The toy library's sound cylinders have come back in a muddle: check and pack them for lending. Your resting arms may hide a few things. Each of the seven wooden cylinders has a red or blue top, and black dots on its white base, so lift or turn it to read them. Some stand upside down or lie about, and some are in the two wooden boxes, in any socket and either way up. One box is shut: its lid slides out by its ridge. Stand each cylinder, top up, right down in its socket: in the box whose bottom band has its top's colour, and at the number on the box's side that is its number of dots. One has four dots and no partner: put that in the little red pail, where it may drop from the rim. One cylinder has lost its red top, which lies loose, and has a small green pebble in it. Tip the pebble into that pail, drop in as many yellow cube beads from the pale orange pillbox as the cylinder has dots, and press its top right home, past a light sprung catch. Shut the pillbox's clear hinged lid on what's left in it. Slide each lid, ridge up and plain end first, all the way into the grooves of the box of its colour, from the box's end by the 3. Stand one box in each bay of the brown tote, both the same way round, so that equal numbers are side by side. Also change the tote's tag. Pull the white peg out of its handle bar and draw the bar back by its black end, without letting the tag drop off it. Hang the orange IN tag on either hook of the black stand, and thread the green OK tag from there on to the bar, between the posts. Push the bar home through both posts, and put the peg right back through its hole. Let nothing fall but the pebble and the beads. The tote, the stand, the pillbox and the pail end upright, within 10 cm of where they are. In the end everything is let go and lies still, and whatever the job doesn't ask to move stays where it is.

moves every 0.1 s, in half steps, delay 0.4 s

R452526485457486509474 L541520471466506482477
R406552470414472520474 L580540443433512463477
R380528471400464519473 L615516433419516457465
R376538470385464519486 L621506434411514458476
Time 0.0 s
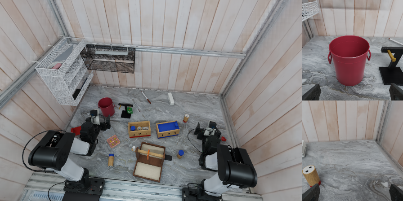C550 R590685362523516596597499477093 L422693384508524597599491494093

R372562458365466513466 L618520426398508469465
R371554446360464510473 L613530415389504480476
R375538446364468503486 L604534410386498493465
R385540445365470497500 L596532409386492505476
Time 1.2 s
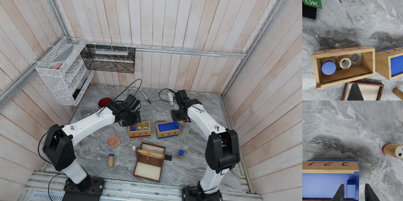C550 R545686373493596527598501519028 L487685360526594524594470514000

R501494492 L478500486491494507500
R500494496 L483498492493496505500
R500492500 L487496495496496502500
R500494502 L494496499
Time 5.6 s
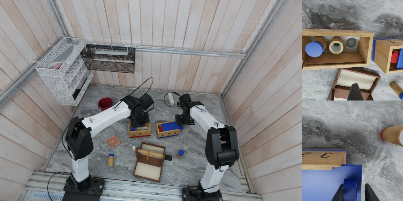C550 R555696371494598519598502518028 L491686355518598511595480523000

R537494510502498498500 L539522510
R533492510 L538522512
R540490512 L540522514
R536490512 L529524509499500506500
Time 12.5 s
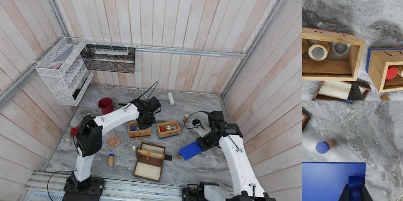C550 R569675329491598519590500544015 L497694357516598513592480535000

hold
R456492471500470500490 L448486502504490496500
R410486438500438500490 L396474504507480493500
R375482424502412500490 L351458503511470491500
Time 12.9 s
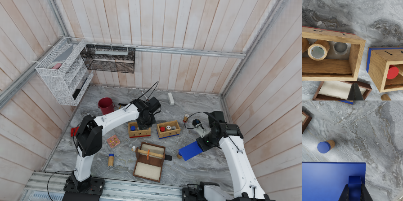C550 R569675328490598519590501544015 L498694357516598513592480535000

R368482422500404500490 L339438516517462486500
R379490425498406500490 L345440518520460484500
R385494427498406500490 L346452511519458488500
R385490425502406502490 L346462509519454490500
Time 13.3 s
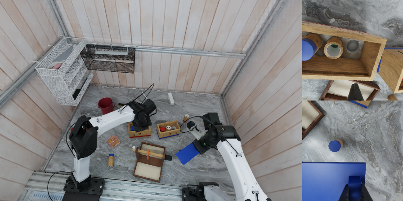C550 R556673323485597518575499567015 L484694354515598512589481541000

R383488423504404504490 L346462509519452490500
R368484433504408504490 L344462510521446492500
R353482442507410507490 L342460508523444491500
R335484466507424509490 L342460508524442495500
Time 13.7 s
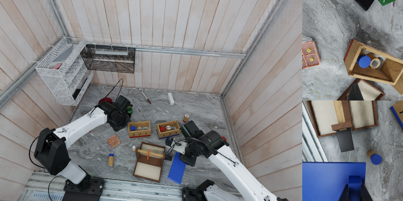C550 R533673310478597506528500596015 L458686355517595525575471559000

R327488485505436509490 L342460508524440497500
R327494520505456509490 L342462506522438499500
R330500542505468509490 L339466502520438502500
R344508566505480507490 L394476502514458500500
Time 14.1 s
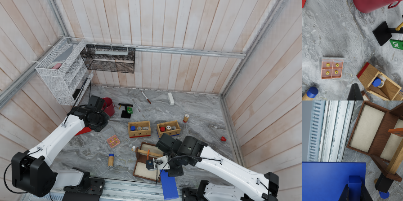C550 R510672297480598494475500597015 L432681356510591540551461576000

R354514581503488508490 L448484506510480501500
R372520597500494504490 L491490509506496501500
R388526609500500502490 L497492508506500501500
R398532626502506504490 L497492508
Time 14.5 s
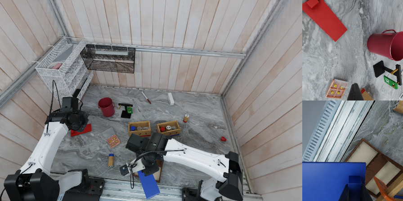C550 R483674301480598491457500590015 L406676357495587549522453586000

R406538631503508506490 L497492508
R425552617503508506490 L499494506
R441564599502508504490 L498494504
R472584554498504496490 L498496502
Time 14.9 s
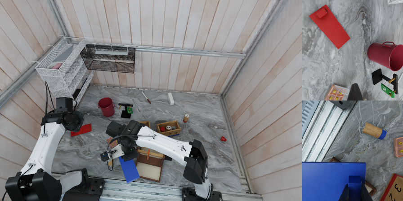C550 R462678319477597493457496590015 L406676357494587550522453585000

R485596524495502494490
R494606505495500491490
R494614503495500491490
R492606503495500493490
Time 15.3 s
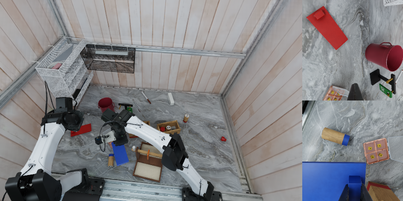C550 R451687337474597496462494592015 L406675358494586551522451584000

R498598502495500493490
R496578502
R494566505
R493546505
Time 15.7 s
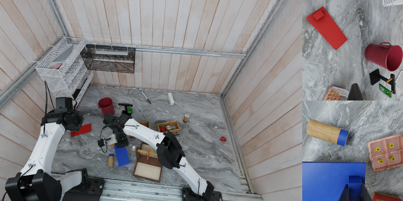C550 R453702337480598492462500593015 L406675358494585552522451584000

R494534503
R494526503
R498524500
R500524500
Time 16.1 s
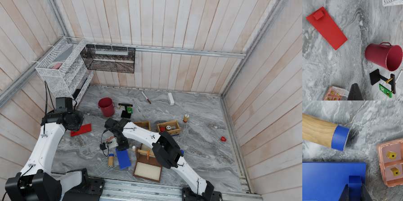C550 R453710337482598492462501593015 L406675358494585552522451584000

R502524498
R502522498
R502514498
R502506500
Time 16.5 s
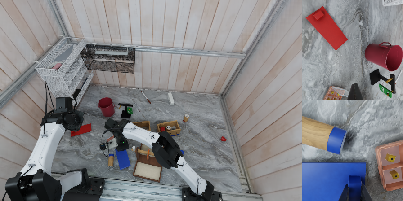C550 R452711337481598492462500593015 L406675358494585552522451584000

R502506500
R502506500500500500516
R500506498500500500516
R500506498500500500513
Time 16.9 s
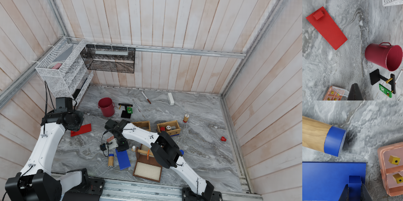C550 R452713337482598492462501593015 L406675358494585552522451584000

hold
R500494502
R500494500
R500494500
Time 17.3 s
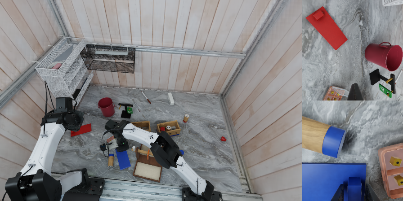C550 R452714337482598491462501593029 L406675358494585552522451584000

R500494500
R511454493498500496500
R521416488495500493500
R522382485495500494500
R519360488
R506356497503496508500 L512512481490532521514
R491350507510494517500 L522526461481564542513
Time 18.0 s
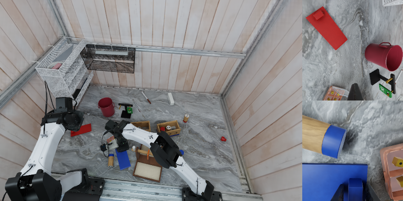C550 R453713336484598490462503593030 L406675358494585552522451584000

R529372523506494517506 L532536444476584555509
R576408532499494508506 L529540438475590559500
R632450543492498499500 L525538439474588557500
R650456559494502503500 L522538443474588557500
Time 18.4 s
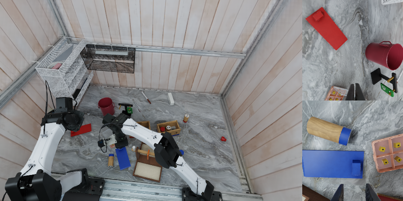C550 R451693337480598492461499592030 L407676357495586550535454582014

R650460561497502510500 L522538445476590557513
R634462561502500518500 L520538445478590555513
R624472560506500519500 L518536446478592555507
R624480560506502519500 L518534448480592553500
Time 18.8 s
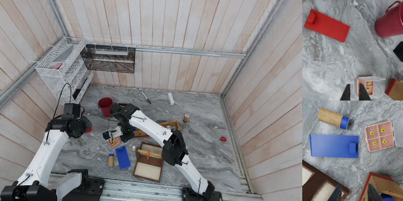C550 R468687344481597488462504593035 L412682347494590544578477558013

R624490562508504521500 L519532452482590550513
R624492564510506521500 L517532452484590550512
R625504558508510519500 L518530460483588548506
R625512554508514515500 L518530464485590548500
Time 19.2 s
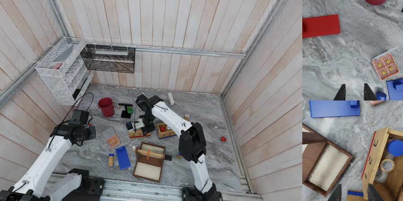C550 R493687354476596486468506595035 L416687339493592539599502515026

R578504533507508511500 L519530476483590548500
R532488518509500509500 L522532481484590550500
R493474507511494507500 L522530485484592550513
R484472498507494507500 L524532485482592550513
